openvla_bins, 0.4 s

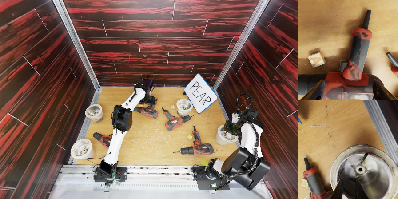R 504 194 812, 6 31 95, 89 41 -19, 19. L -6 33 1012, 15 43 89, 98 7 -19, 72. Camera 897, -1 -63 -78

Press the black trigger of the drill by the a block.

128 128 128 128 128 129 49 128 128 129 128 128 128 198
